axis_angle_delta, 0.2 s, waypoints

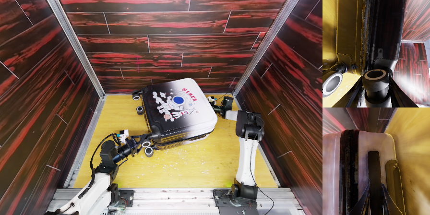R 550 -231 69, 33 94 -10, -4 -10 -99, 24. L 248 157 159, 62 -77 -15, 11 -11 99, 55. Camera -46 58 797, 63 0 -78, 0 -100 -1

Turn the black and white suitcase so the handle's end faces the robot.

right position: -0.9 -0.2 0.2; rotation: -0.18 -0.66 0.73 0.6; gripper: 0.0
left position: 1.1 1.3 0.4; rotation: -0.10 -0.44 0.89 2.7; gripper: 1.5
